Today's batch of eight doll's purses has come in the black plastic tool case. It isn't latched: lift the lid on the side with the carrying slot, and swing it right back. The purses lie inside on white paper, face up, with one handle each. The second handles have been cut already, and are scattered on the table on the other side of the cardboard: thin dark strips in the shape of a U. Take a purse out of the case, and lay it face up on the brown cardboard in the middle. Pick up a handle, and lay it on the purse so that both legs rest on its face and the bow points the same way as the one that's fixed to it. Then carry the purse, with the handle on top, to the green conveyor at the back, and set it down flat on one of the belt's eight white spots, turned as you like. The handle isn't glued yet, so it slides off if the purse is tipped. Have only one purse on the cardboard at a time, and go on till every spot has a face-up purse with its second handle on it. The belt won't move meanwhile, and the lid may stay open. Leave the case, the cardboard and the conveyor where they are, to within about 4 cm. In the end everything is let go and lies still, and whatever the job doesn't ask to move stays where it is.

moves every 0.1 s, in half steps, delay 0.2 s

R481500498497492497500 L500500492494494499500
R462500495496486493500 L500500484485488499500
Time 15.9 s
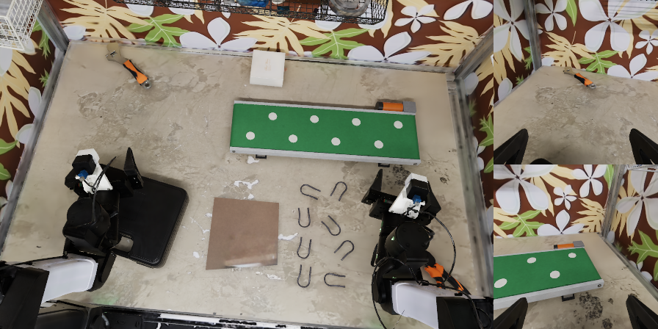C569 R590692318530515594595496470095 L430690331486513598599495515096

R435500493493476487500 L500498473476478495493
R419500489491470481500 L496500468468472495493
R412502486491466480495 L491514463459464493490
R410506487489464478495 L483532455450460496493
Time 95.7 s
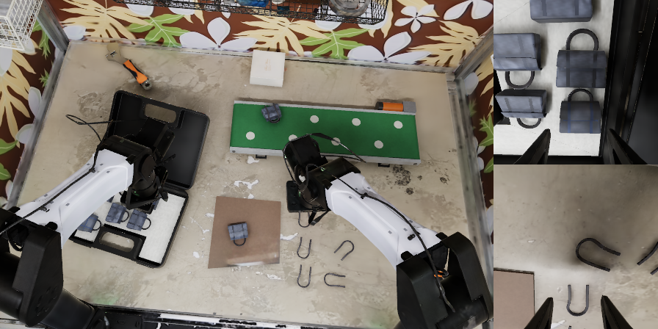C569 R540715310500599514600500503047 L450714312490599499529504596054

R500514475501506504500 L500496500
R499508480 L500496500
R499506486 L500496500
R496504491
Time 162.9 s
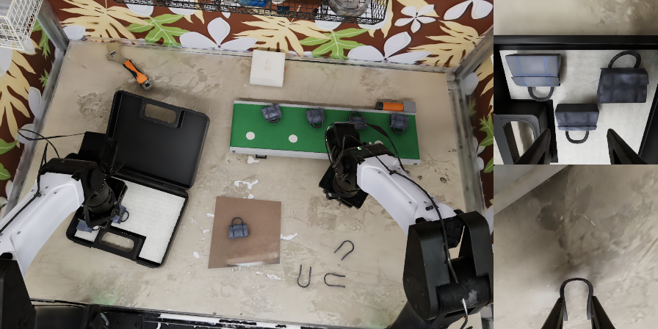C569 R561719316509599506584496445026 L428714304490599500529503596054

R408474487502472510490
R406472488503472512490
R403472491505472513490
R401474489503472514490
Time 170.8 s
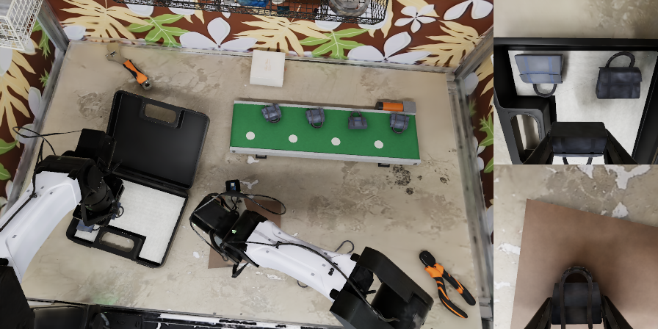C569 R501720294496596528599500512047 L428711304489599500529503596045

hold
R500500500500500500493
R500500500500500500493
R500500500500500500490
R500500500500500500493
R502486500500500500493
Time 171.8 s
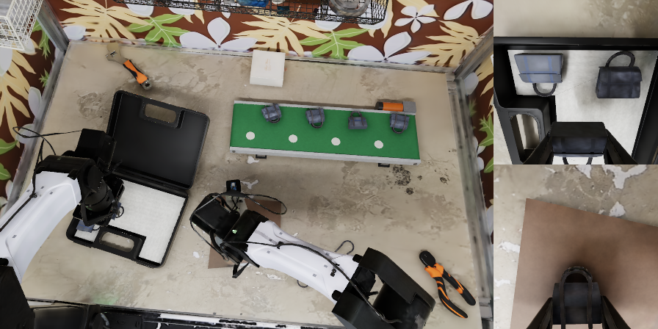C569 R501719294497596528599500512044 L428711304490599500529503596045

R577478547
R584492541495502495490
R583498536493500496490
R578498533493498498490 L522500497500508500490
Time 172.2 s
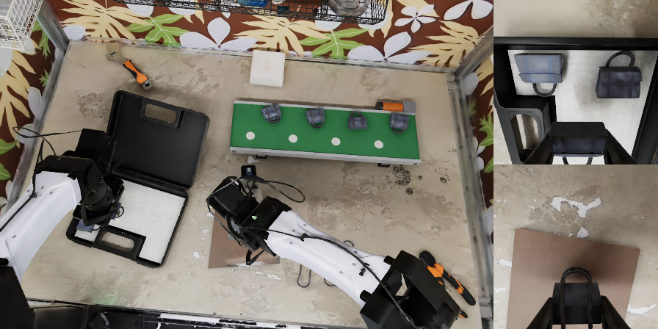C569 R510712301496595531600502507044 L428711304490599500529503596045

R576496533494498499490 L542502494500518500490
R574494534494498499490 L566500492500528500490
R572494534494498501490 L578500489500532500490
R572496532492496502490 L581500487500534500490
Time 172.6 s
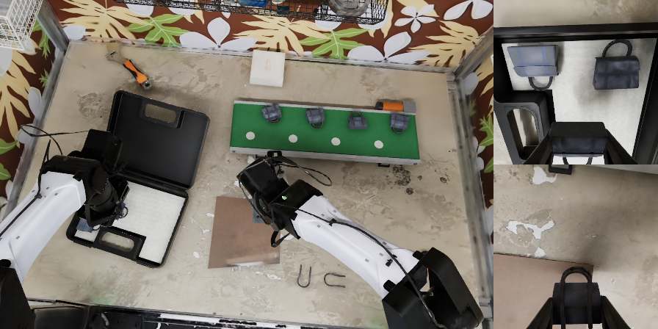C569 R523710308499595531600500503044 L432711303490599501534503594044

R572496532492496502490 L584500488500534500490
R570494533492496502490 L584502488500534500490
R568492535494496501490 L584504488498534500490
R565486540497496503490 L581508487498534500490
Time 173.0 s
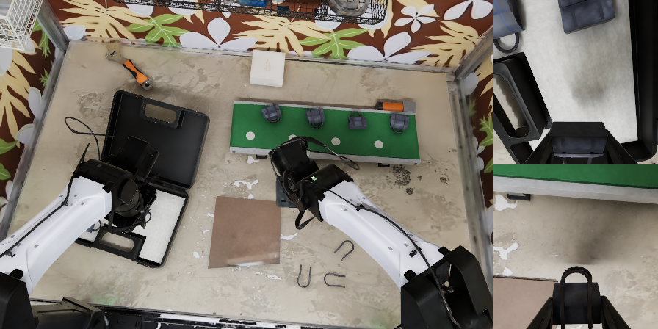C569 R537708316501596529600499499044 L448710301491599504556501583044

R563482547499496504490 L581508487499534502490
R563482549499498504490 L582508489499536502490
R563486547 L584506490499538502490
R562494545495496505490 L582506490499538502490
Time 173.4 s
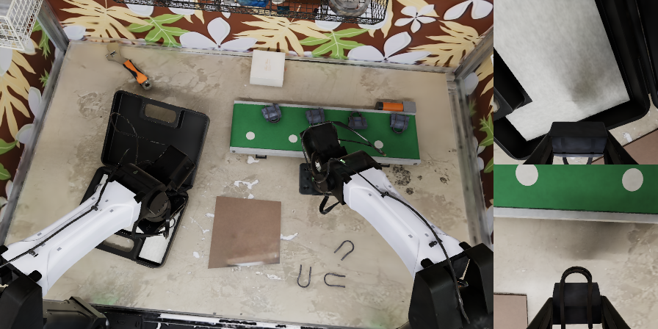C569 R548706322502596529600499496044 L461711299492600506570502571044

R564504544493496504490 L582506489499540502490
R566514544493498504490 L581510487497540503490
R566520542491498504490 L581514485497540503490
R566522542491498504490 L579516485497542505490
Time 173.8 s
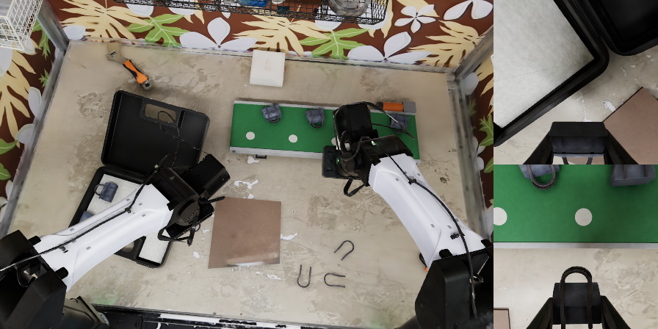C569 R560702330502595531600500493044 L476710298494599508583501556044

R565520546493496504490 L578518483497542505490
R565520546493496504490 L581520485497542505490
R567520546493496506490 L579522485497542505490
R562522543493498506490 L558532486497534505490
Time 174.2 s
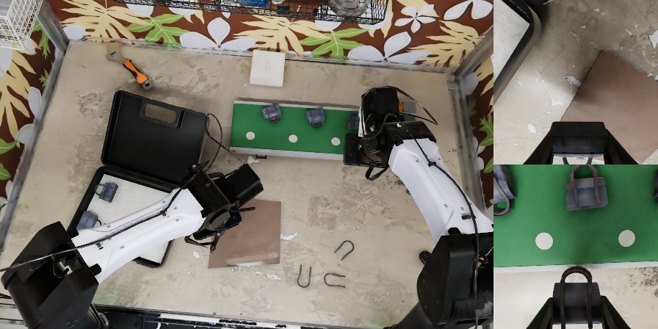C569 R572702337504595530599499490044 L490712296496599509593501537044

R556524536493498506490 L536538487497526505490
R542526529493496506490 L519540491497518505490
R532532523493496506490 L512534497499512502490
R523536519494496508490 L508530498499508502490
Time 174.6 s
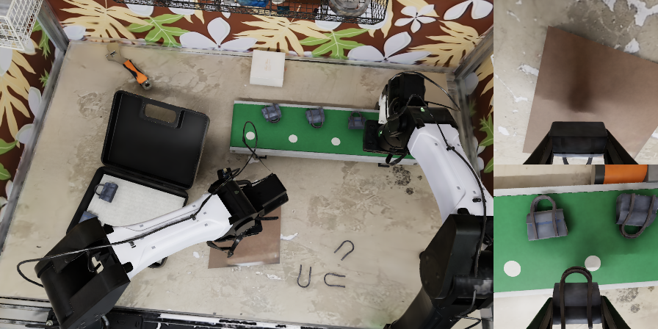C569 R583702344506595530599498487044 L500715294496600509598502522044

R518540516494496508490 L506526499500506502490
R516538515496496507490 L501526496499506502490
R514534515496496507490 L499526494499506502490
R509534512496496507490 L497528495497504505490
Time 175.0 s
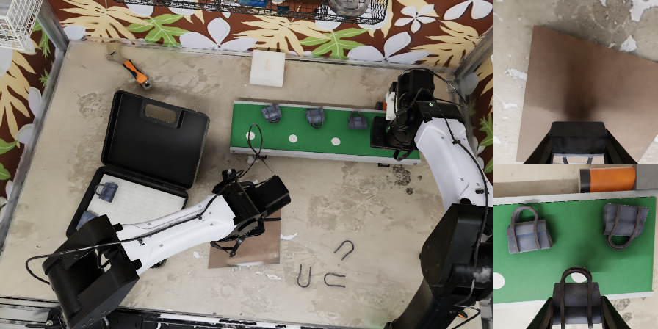C569 R587704346506596529599498487044 L501717295497599510598501519044

R505536511498496507490 L492532492497504505490
R500540508498496507490 L489536490498504507490
R500542508498496507490 L489534490498504507490
R499542504496496507490 L492530492498504507490
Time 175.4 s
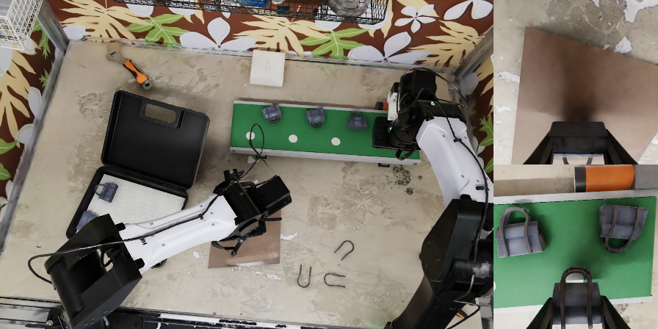C569 R589705347505596528599498487044 L502718295498599510598500519044

R498542500494496508490 L492526492498504507490
R500542498494498508490 L489524490498504507490
R500540498494498508490 L489522490498504507490
R500540498494498508490 L489522490498504507490
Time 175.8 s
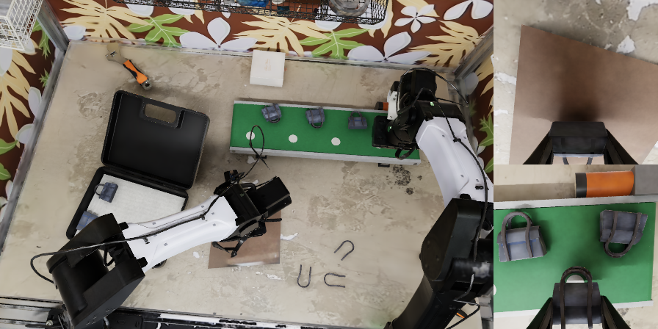C569 R589705348505595530599498488044 L502719295498599510598500519044

R500534498493498506490 L490520492497502505490
R500520498 L491514496
R498504500 L496504499
hold
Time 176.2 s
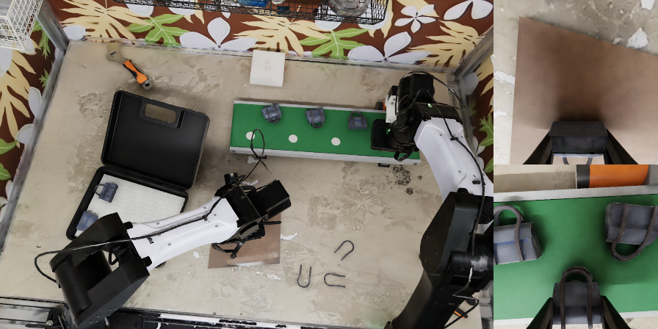C569 R589710347503596527599500488044 L501722294496600509598502517044

hold
R500496502
hold
hold
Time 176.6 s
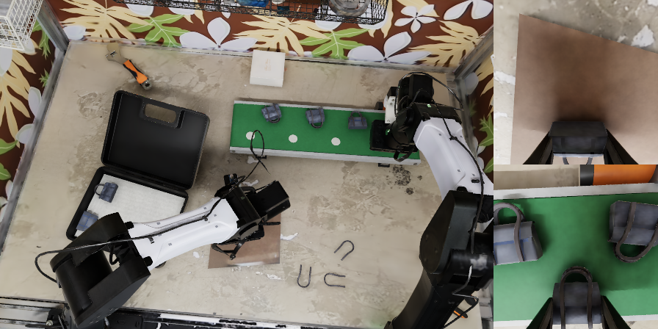C569 R588711347502596526599501489044 L501722294496600509598503517044

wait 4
R500502502 L500498502500500500524
R502510501 L500498500500500500524
R502512501 L500498500500500500516
R500514500
R501516498500500500514 L500480500
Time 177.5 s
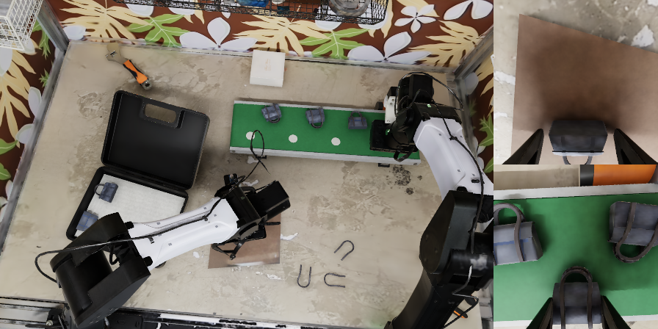C569 R588711347502596527599501489044 L501722294496600509598503517067

R501516496 L500462500
R501512494498500500521 L487440505500494500500
R501508496498500500511 L476422512501490498500
R501490494498500500506 L452430516501480498500
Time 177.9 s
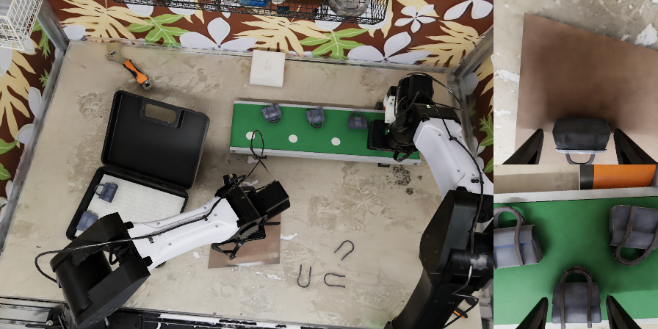C569 R589711348502596528599501489059 L500721293494600508598504517067

R501472494 L429448523501470498500
R494448485 L415470523500462500493
R487428479 L405488517499460502493
R472438453498502500500 L407490516498460500490
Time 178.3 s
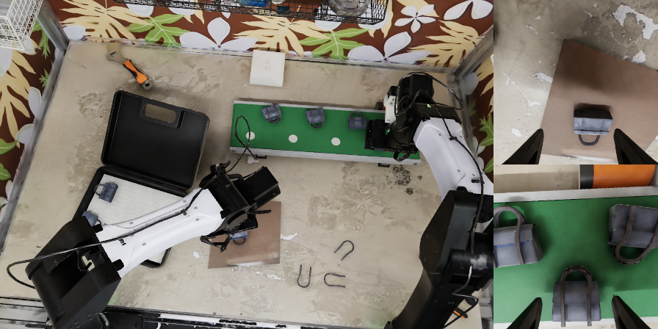C569 R589710348502596527599501489067 L494712297495600509597502526066

R458446436 L412488519502460500493
R448464422500504498500 L415484523503462497500
R442486415496504499500 L417486524503462497500
R446496421498506499493 L417488524503462497500
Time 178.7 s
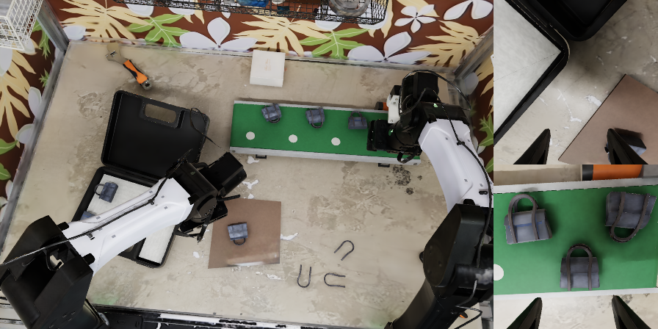C569 R586703342501597526599502488067 L479712300492600506589504545055

R453500425500508498493 L417490524504462499500
R454498429501510498486 L419492524504462499500
R455496433503510497486 L420490526504462499500
R455498433503508497489 L417492524504462499500
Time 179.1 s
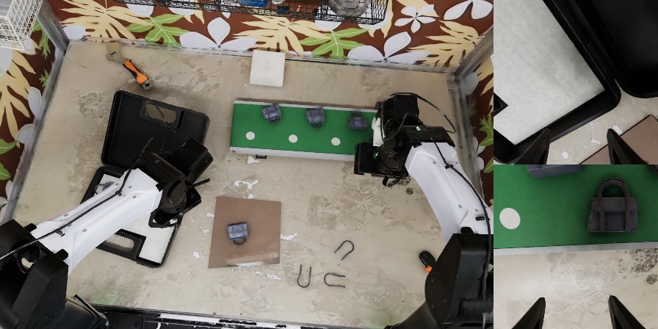C569 R577705327501598520599502488059 L464712304491600504579505562054

R454502431503508497500 L417492524504462499500
R456504430503510497500 L417492522504462499500
R456504430502510500500 L417492524504464499500
R459504432502510500500 L417492524504464499500
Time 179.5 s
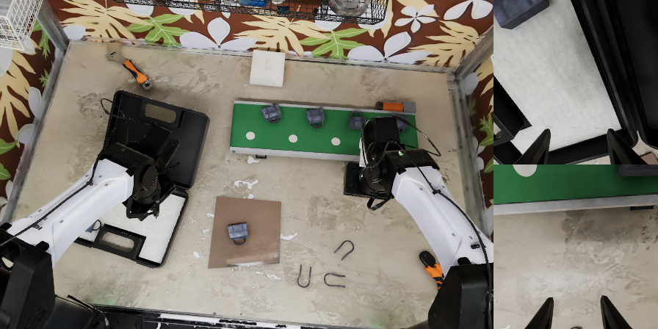C569 R568707316501598519599501487046 L451711309490599502565505576054

R459506432501510498500 L419492522504464499500
R458508430501510498500 L421496523504464499500
R458510428501512498500 L422502525504466499500
R460510427501512498500 L427512528504468499500
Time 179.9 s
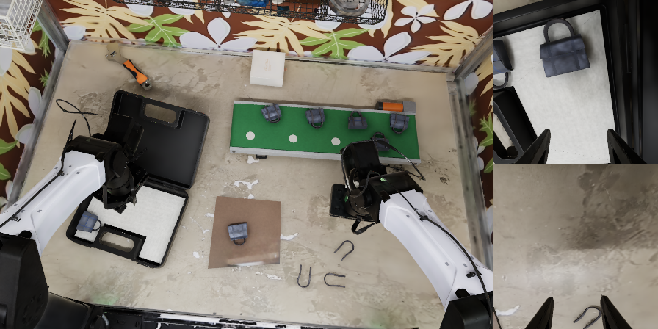C569 R560709304501599517599502486046 L436711312490599500548505588054

R462510427501512498500 L431520531504470499500
R462510429501512498500 L459514526504480499500
R464510428501514498500 L481504523506490499500
R464512426501514498500 L499494521508496500500
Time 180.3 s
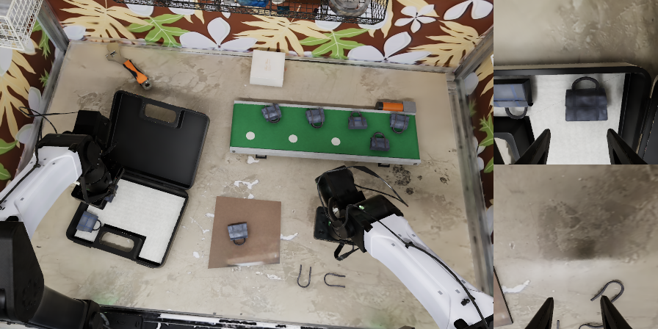C569 R552711292501599515599501485046 L424714314490599497532506595054

R466514426501514498500 L500494518506498501500
R470514427501514498500 L502494516506498499500
R474512436501514498500 L501494514
R482508453501514498500 L501494512
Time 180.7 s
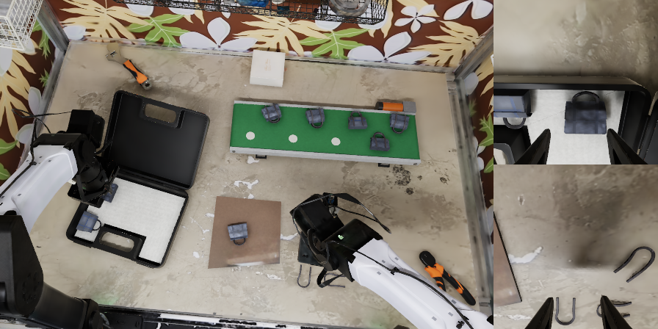C569 R544714280501599513599501484046 L422715315490599498529505596054

R492516465503514497500 L502496508
R500522473503512495500
R503526477503510495500
R503522487503508495500
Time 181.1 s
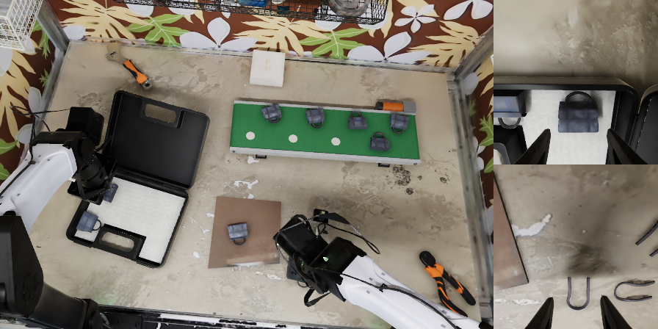C569 R539716273501599512598502480046 L422714317490599500529503596054

R506522492505506495500
R511524495503504495500
R511524495503502495500
R512524497502502493500
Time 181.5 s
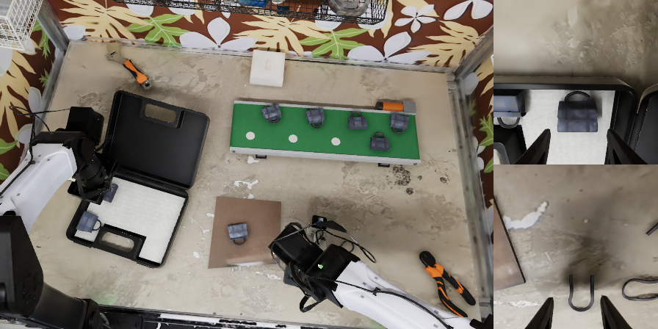C569 R538719271500599512597502478046 L422714317490600500528502596054

R510524498503502495500
R512520497503502495500
R512514497503500495500
R512510497502500493500
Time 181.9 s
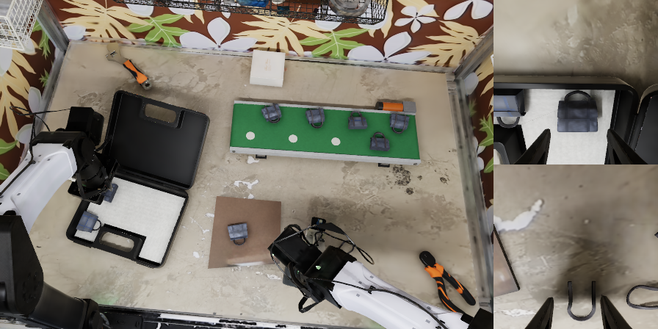C569 R538721271500599512597502477046 L422714317490600500528502596054

R512508497502500493500
R514508497502500493500
R514506497502500493500
R513504495502500493500
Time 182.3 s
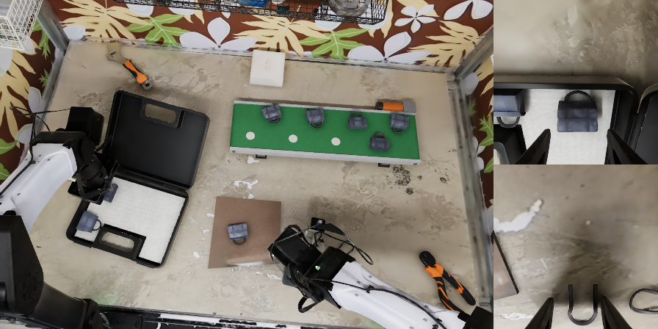C569 R538722271500599513597503477046 L422714317490600500528502596054

R507502496
R505500497
hold
hold
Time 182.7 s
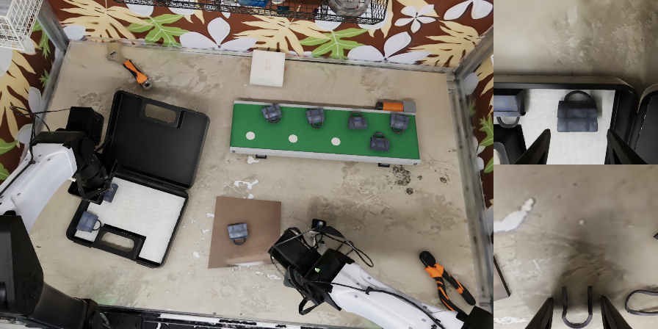C569 R539723271503599514597500478046 L422714317490600500528502596054

hold
hold
R502500500500500500493
R502500500500500500493
R502500500498500500486
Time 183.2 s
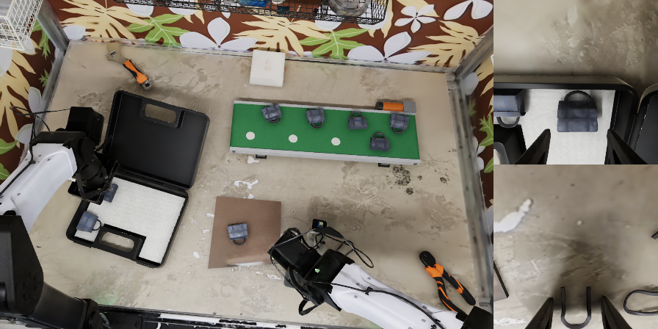C569 R539723271503599514597500477044 L422714317490600500528502596054

R501500498498500500486
R500500500498500500486
R500500500500500500489
R500482500500500500486
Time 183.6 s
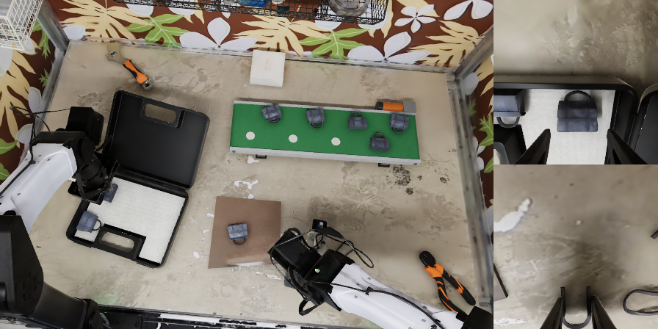C569 R540723271503599514597500477027 L422714317490600500528502596054

R500464498500500500493
R484448510502496501493
R462436523505492503493
R439448537507484502490
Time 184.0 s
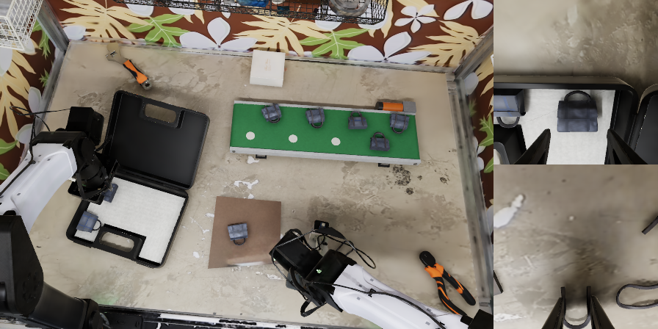C569 R541721270504599513597499477026 L422714317490600500528502596054

R430468542506480499490
R428488542505476495490
R424494545507474496490
R421488548510472498490
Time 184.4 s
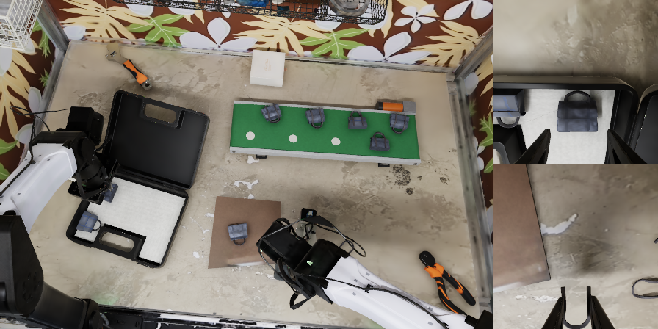C569 R532714275502599516599501483026 L422714317490600500528502596054

R416486553513472501490
R415488556513472501490
R414490554513472501490
R414494554513472501490 L501506498
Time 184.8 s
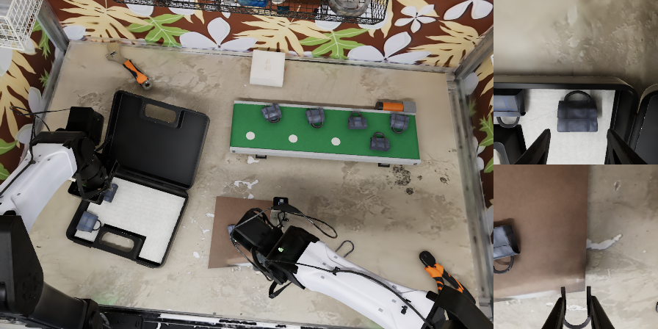C569 R521713281501598519600500495026 L422714317490600500528502596054

R420498550511474503490 L501512498
R434500541511478503490 L501514498
R442504534509482502490 L501518498
R446506532509484502490 L501520496
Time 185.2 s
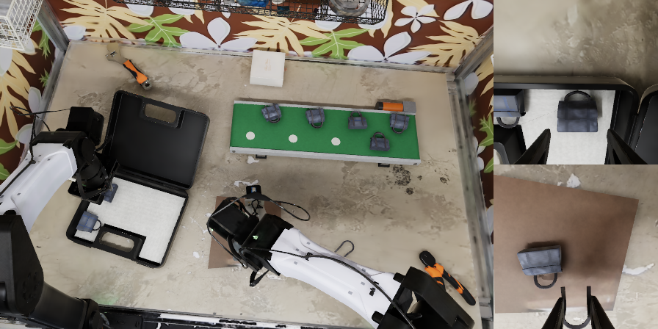C569 R510712288499597523600500507026 L422714317490600500528503596054

R448506531509486504490 L501522494
R455506527507488504490 L501520494
R464508521507490504490 L501522494
R469512518505492505490 L501526496
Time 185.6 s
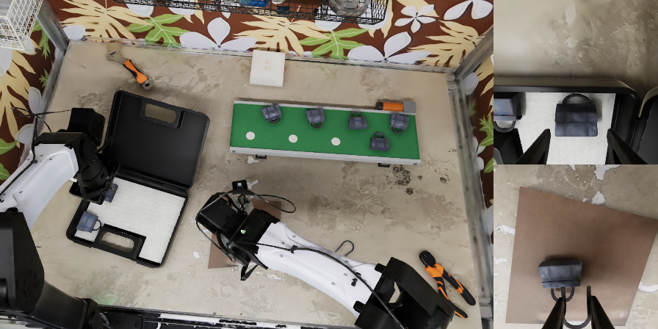C569 R505714291498597524599499513026 L422716317490600500528502596054

R475512514505494505490 L501526494
R476514512505496503490 L501526494
R480518509505496503490 L501526494
R481520509 L501524494
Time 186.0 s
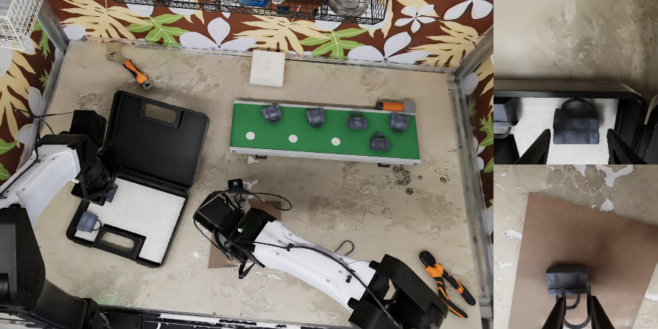C569 R503714292496597525599500516026 L422718317491600500528503596054

R483516506 L501520494
R487516505 L501514496
R487514505 L501510496
R489514505 L501510494
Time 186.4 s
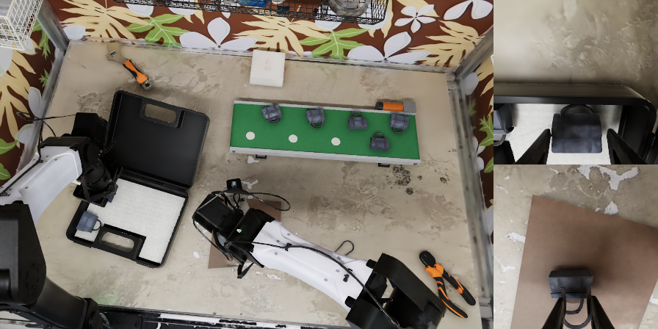C569 R502715293495596526599500516026 L422720317491600500528502596054

R489514505 L501508494
R491510504 L499506496
R492504502
R495500503
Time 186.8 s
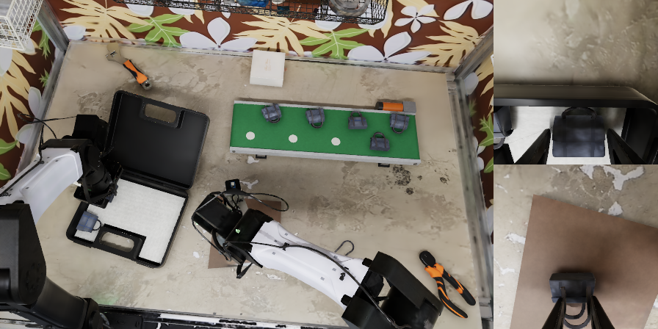C569 R502717293495596526599500517026 L422721317491600500528503596054

hold
hold
hold
hold
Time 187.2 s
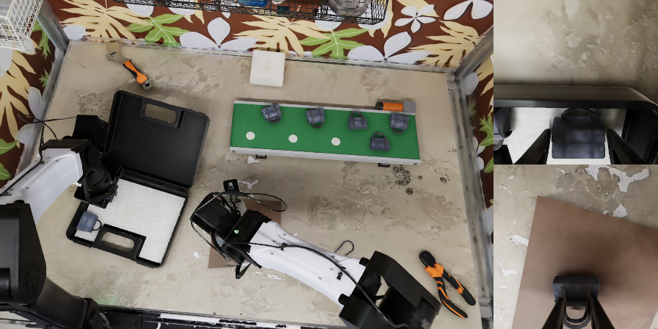C569 R501717293495596527598500518026 L422721317491600500528502596054

hold
L500500498499500502493
L500500498499500502493
R500498500500500500514 L500500498499500502486
L500498498500500500487
R500498500500500500537 L500498500500500500491
R500498500500500500527 L500498500500500500493
